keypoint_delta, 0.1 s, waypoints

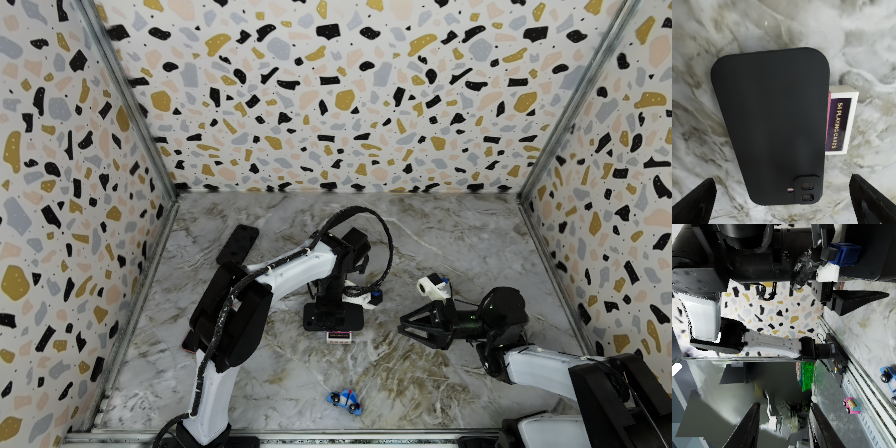R 149 691 333, -100 0 -1, 0 100 -2, 35. L 0 822 436, 0 100 1, -5 1 -100, 91. Camera 889, 1 76 65, 100 -1 0

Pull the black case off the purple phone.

R500499500500496500500505500 L492518503510499493498502502
